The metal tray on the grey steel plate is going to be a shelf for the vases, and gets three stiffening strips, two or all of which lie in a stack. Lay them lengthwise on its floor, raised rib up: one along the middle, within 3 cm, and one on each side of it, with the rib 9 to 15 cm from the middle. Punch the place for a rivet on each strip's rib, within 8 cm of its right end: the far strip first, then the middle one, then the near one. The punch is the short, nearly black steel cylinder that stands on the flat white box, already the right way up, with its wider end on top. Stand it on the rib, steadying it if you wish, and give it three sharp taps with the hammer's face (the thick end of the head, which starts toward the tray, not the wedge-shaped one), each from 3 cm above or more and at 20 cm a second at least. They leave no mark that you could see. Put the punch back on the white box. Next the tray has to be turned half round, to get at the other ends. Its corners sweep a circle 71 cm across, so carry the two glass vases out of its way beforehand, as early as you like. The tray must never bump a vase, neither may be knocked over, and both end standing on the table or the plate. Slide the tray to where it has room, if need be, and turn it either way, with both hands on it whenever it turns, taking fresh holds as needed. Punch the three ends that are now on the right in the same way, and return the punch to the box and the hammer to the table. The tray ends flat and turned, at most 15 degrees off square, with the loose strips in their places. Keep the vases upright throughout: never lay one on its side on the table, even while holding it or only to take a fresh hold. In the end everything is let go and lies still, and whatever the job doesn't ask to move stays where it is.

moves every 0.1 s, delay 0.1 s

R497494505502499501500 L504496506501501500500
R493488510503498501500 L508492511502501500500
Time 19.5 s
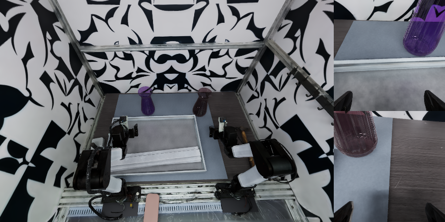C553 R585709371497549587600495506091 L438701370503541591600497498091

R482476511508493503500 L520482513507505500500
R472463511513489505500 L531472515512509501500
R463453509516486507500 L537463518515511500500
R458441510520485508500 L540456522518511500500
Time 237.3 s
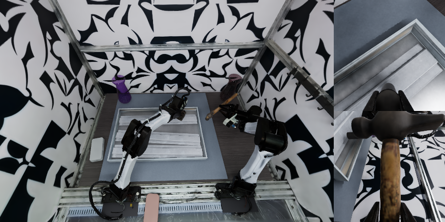C553 R581675386410500543501400502026 L525702394536576554582502443024

L499517496
L499515496
L499516496
L499516495497500502490
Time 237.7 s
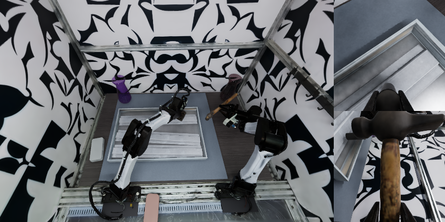C553 R581675386410500543501400502026 L525703394536576555582502443024

L499515495497500502490
L499510496
L499505497
hold
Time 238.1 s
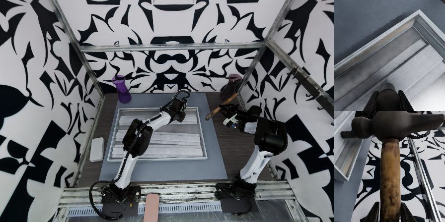C553 R581675386410500543501400502026 L525706393535577553582502443024

hold
hold
L500500500500500500529
L500499500500500500529
L499500499500500500520
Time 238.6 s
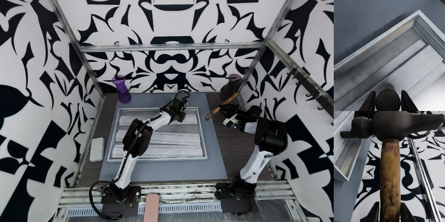C553 R581675386410500543501400502026 L525706393536577553582502443041

L498502498
L498502497
L498502497
L497495495
L495488493
L492472489498502501513
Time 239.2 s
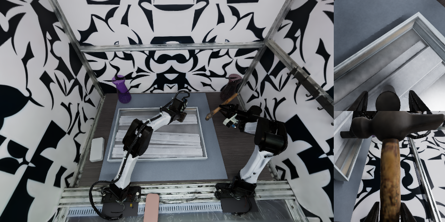C553 R581675386410500543501400502026 L525706393536577554582502443051

L490457484498504502513
L489455478498514505507
L491460474497525507500
L492480464495534510500
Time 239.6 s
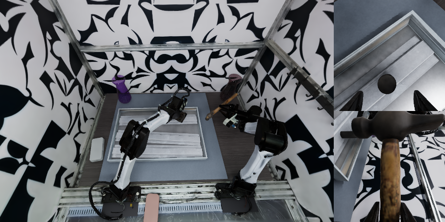C553 R581675386410500543501400502026 L523699389536579550579503438064

L490498454493539513500
L488513444492542514500
L488520437492544514500
L488523434492544514500
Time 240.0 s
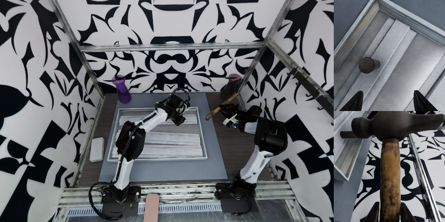C553 R581675386410500543501400502026 L521699378540586532552507415064

L489521435492544513500
L491515443493540511500
L493510448493536509500
L494503460494527506500
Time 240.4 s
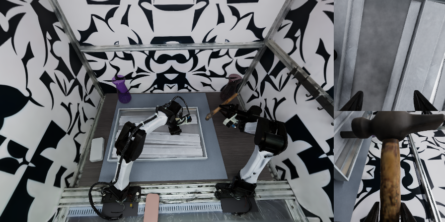C553 R581675386410500543501400502026 L518707364536592513520506402064

L493500468494520504500
L494498477494513502500
L495497482495508501500
L496496485495505500500
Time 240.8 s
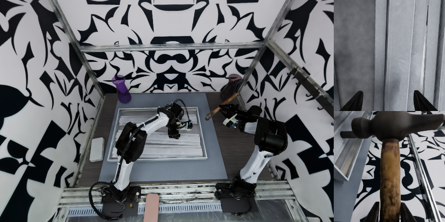C553 R581675386410500543501400502026 L517709357532595504498505400064

L497496486495504500500
L497496486495503500500
L497496486495503500500
L498495489496502499500
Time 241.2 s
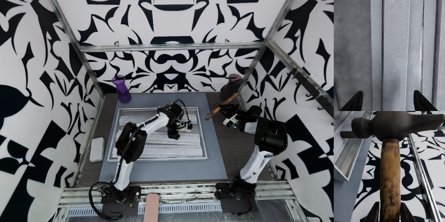C553 R581675386410500543501400502026 L516709355532595502496504400064

L499496492497502499500
L499497495
L499500498
hold
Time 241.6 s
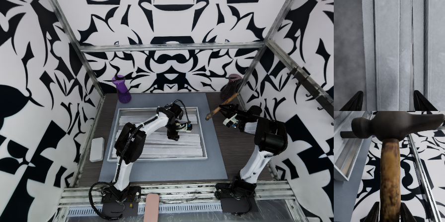C553 R581675386410500543501400502026 L516707353532595498494501400064

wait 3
L500506502
L499512502
L500517503
L501518504
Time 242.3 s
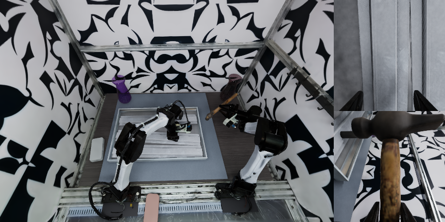C553 R581675386410500543501400502026 L515709352532595497493499400064

L503517506
L503517506
L503517506
L503517505
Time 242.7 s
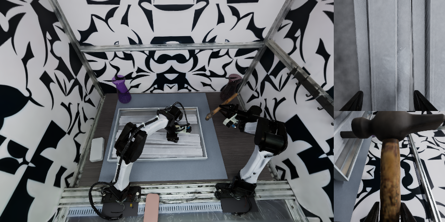C553 R581675386410500543501400502026 L515712352532595498493500400064

L502518505
L502521504
L501522503
L501520503
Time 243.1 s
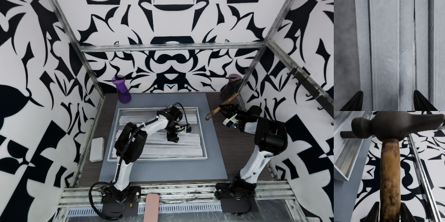C553 R581675386410500543501400502026 L516713352533594499493502400064

L501518502
L501516503
L501515502
L500515502
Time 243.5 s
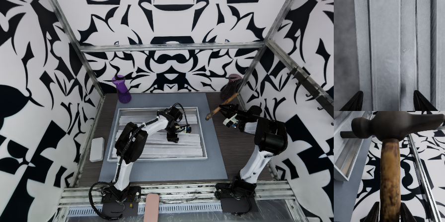C553 R581675386410500543501400502026 L516714353534594500493502400064

L500516502
L500513501
L500508501
L500502501
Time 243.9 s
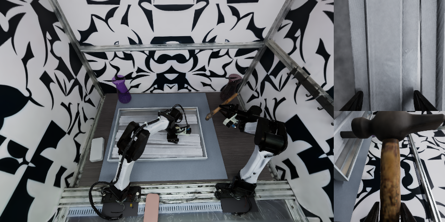C553 R581675386410500543501400502026 L516718353532595498493500400064

hold
hold
L499500500500499500466
L499500500500499500466
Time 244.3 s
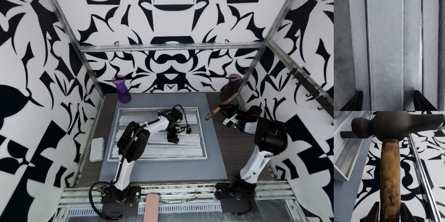C553 R581675386410500543501400502026 L516718353533594498493501400056

L499500500500499500482
L499500500500499501489
L499500500500499501489
L499500500500499501489
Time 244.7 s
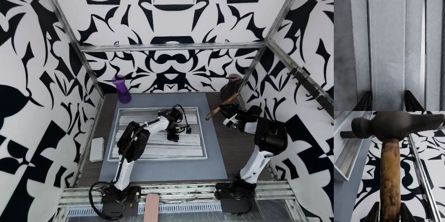C553 R581675386410500543501400502026 L516718353533594499493501400042

L499499502
L499499504
L499497509500497501490
L499496514500496501490
L499496517500495501490
L499497518500495501490
L499497516500495501490
L499497512500496501490
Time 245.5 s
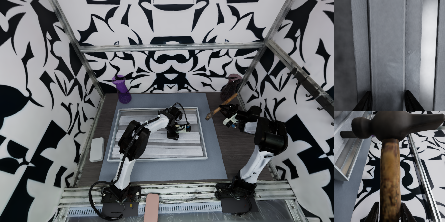C553 R581675386410500543501400502025 L516718357533594499497500400042

L499498512501496501490
L499498512501496501490
L499499513501496501490
L499499512501496501490
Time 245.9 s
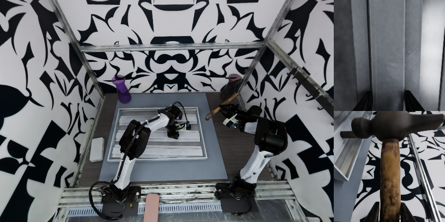C553 R581675386410500543501400502025 L517718359533594500499500400042

L499499511501497501490
L499499509501497501490
L499499509
L499499508
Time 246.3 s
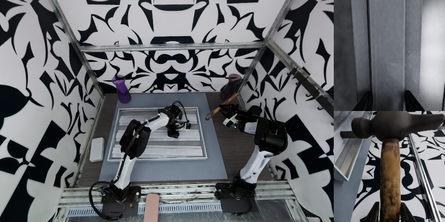C553 R581675386410500543501400502025 L517718360533594500500500400042

L499499507
L499499507
L499499507
L499499506
L498499504
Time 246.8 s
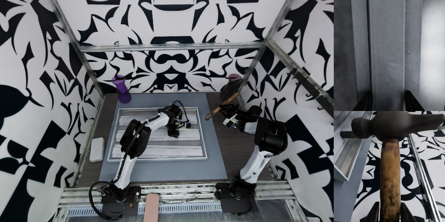C553 R581675386410500543501400502025 L517718361533594501501500400042

L498499502
L499500501
L499500501
hold
L499500501500500501521
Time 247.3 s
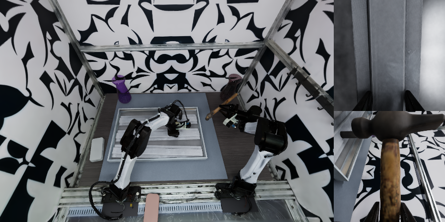C553 R581675386410500543501400502025 L517718361533594501502501400042

L499500501500500500521
L500500500500501500515
L501500498
L502500497
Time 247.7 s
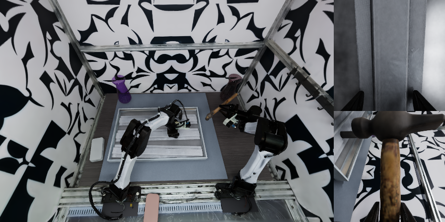C553 R581675386410500543501400502025 L516718362532595502503501400062

L502500497
L502491498
L502483498
L501471495
L499463491
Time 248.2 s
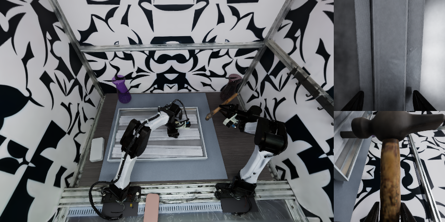C553 R581675386410500543501400502025 L516716362531595501503500400062

L490466472500503499494
L482466457501504498494
L475472441502505497500
L476480435503505497500
